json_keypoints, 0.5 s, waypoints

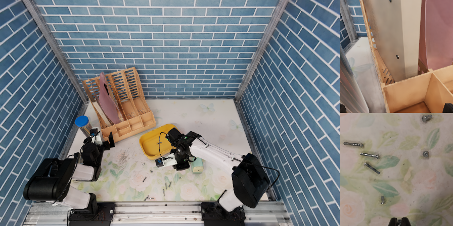R 183 -85 106, -7 24 -97, 96 28 0, 7. L 361 323 118, 97 12 -20, 12 -99 -3, 93. Camera -122 -51 901, 63 -1 -77, -1 -100 1
{"right": {"points": [191.8, -113.0, 222.4, 170.1, -88.4, 106.1, 196.2, -80.9, 106.0]}, "left": {"points": [244.4, 308.2, 142.0, 367.9, 267.0, 116.4, 354.1, 379.3, 119.6]}}

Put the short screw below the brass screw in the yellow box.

{"right": {"points": [261.4, -83.5, 232.4, 242.8, -58.1, 116.1, 263.9, -52.2, 116.1]}}
